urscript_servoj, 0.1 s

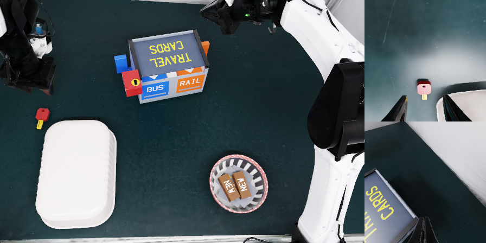R joints 7 126 111 -33 -39 -36, 548 -129 181, 43 69 -58, 85 -53 0, 0. L joints -5 123 101 -70 1 2, 401 271 65, -6 -1 -100, -13 -99 1, 46. Camera 1 2 714, 43 -10 -90, -5 -99 9
servoj([0.1191, 2.1991, 1.9412, -0.5808, -0.6831, -0.6246]) # right
rq_move(255) # right
servoj([-0.0880, 2.1548, 1.7611, -1.2292, 0.0126, 0.0435]) # left
rq_move(124) # left

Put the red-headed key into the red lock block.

servoj([-0.0879, 2.1584, 1.7387, -1.2975, 0.0044, 0.0171]) # left
rq_move(122) # left
